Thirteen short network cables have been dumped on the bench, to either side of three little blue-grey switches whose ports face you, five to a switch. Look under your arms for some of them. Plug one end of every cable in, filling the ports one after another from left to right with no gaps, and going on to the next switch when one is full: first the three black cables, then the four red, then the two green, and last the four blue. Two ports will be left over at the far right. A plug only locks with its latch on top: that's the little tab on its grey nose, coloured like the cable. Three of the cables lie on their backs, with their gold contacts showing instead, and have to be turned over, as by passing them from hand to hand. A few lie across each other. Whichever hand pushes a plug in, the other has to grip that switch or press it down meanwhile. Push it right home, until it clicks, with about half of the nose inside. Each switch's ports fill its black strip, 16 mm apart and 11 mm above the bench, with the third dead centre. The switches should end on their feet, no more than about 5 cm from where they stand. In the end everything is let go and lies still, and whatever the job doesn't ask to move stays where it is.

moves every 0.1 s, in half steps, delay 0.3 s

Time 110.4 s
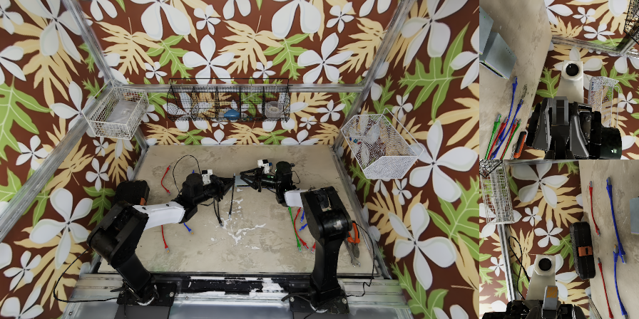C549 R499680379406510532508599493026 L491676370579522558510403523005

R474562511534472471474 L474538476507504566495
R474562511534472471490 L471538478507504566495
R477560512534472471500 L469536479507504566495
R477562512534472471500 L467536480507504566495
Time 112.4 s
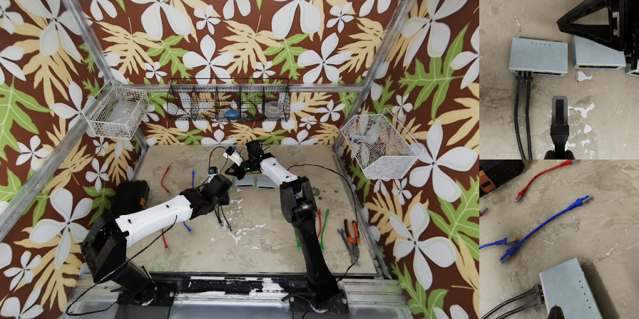C549 R481696394415552509529531591000 L478685360513574566599483499005

R502576496491498493500 L487596522503498512495
R502574496490500495500 L487598524499498510495
R501572495488500496500 L486592527498498508495
R502568492488500496500 L487584529498498508495
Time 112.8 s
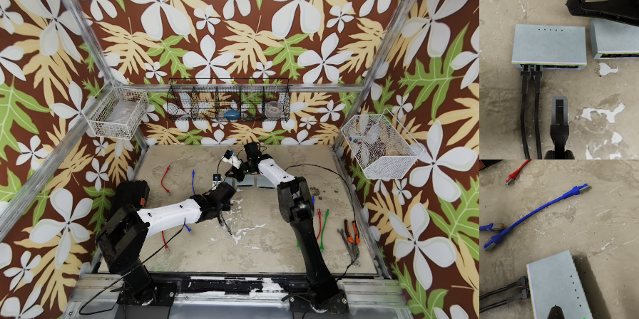C549 R480702395419557510526521594000 L477700362505574567600495498005

R502562492489500497500 L486568515498500508495
R501558490486500497500 L488556514495502508495
R501554490486500497500 L487548517492502507495
R502552492486500497500 L486552520490502506495
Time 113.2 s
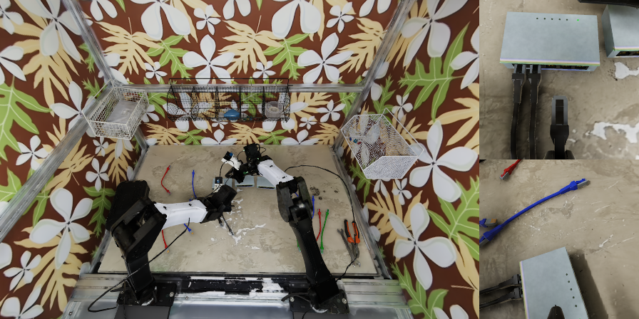C549 R480705396419558510526520594000 L477710367503574567600497499005

R502550492486500497500 L491546512490502506495
R502550492487500498500 L496534512491502505495
R502540492489500497500 L497528511491502505495
R501520495493500500500 L495528508492502507495
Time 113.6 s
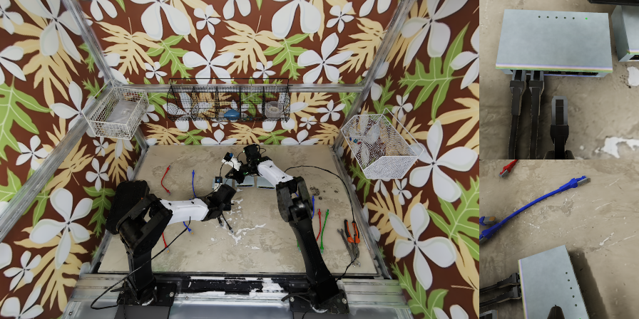C549 R480707395419558510526521594000 L476714370502575566600497500005

L489534502491502508495
R499494498 L485540495489502509495
R499494498 L485540495489502509495
R499494498 L484540496489502509495
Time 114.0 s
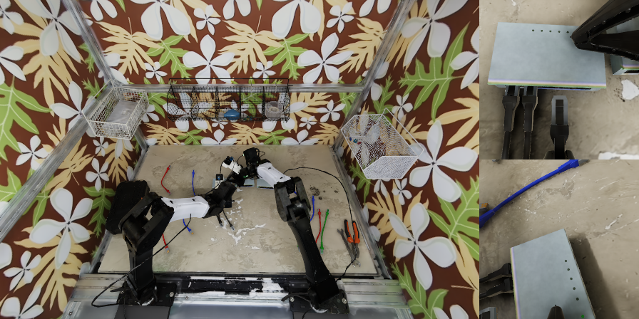C549 R481713394420560507526524593000 L477713373504574567600495500005

R499494498 L484538496490502511495
R499494498 L485538495492502510495
R500494500 L485538495492502510495
R500494500 L485538498491502508495
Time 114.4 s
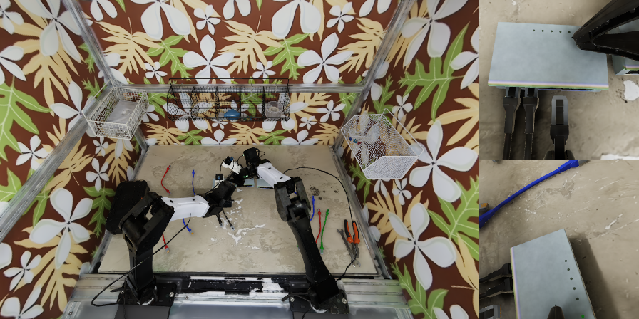C549 R481713394420560507526524593000 L477714373504575566600495500005

R500494500 L485538498491502508495
R501494502 L485538498491502508495
R501496502 L486536497491502508495
R501496502 L489536497491502508495
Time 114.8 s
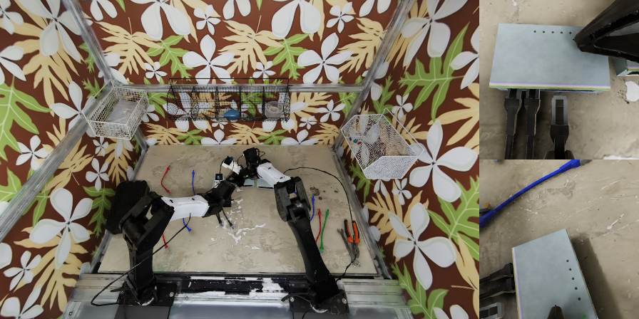C549 R481713394420560506526525593000 L476714373504575566600496499005

R499496503 L489536497492502507495
R499496503 L489536497492502507495
R499496503 L489536497491502508495
R499496503 L487536498492500507495
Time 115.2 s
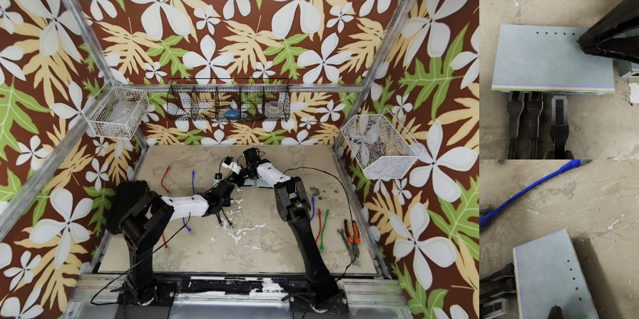C549 R481713394420559506526526593000 L476714374504575566600496499005

R499496503 L490530499492500507495
R501496502 L493516497496500505495
L498508497
L498508497
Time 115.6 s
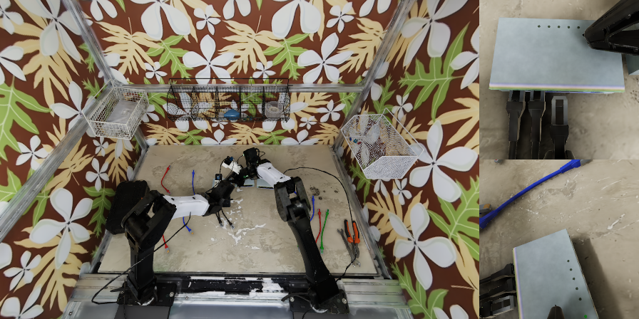C549 R481713394420559506526526593000 L475717374502577564600498499005

L498508497
L498508497
L498506497
L498504497
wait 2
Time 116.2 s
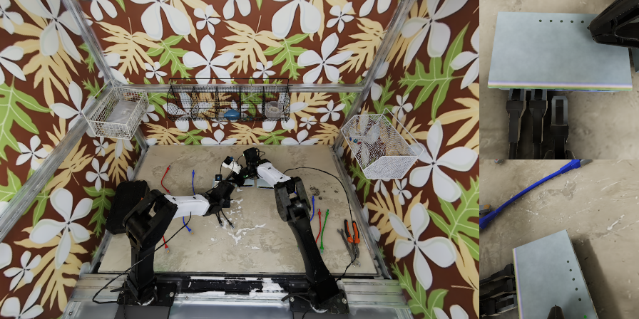C549 R481713394420559506526526593000 L474718374502577564600499499005

hold
hold
L499500503
hold
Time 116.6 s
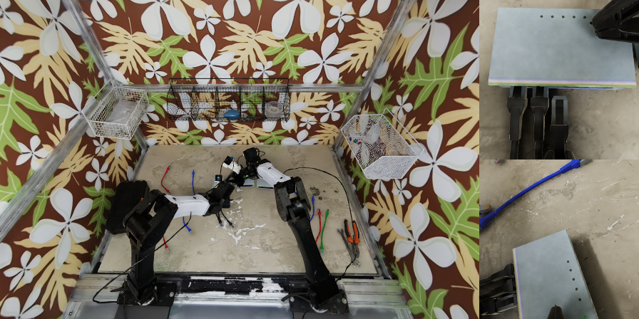C549 R481713394420559506526526593000 L474718374501578563600499499005

hold
L501500502
L502500503
L502500503
L500500504
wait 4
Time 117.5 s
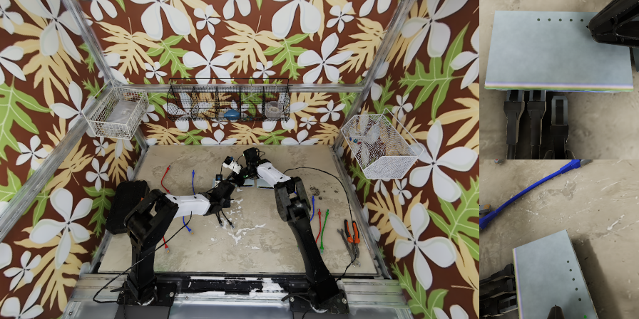C549 R481713394420559506526525593000 L475718374501578563600499499005

hold
R500510500 L499500503
R500522500
R502532496496502498500
R506540494491502493500
R508540493490504492500 L499500503
R509542492489504490500
R510542494489504490500
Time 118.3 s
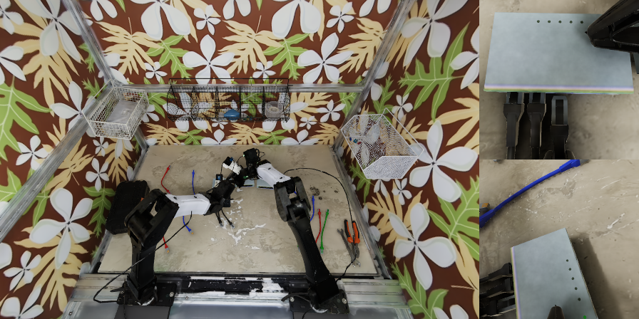C549 R481714394420559507526525593000 L475718375501578563600499499005

R509542492489504490500
R509540492490504492500 L501500502
R509540492490504492500
R509540492490504492500 L499500503
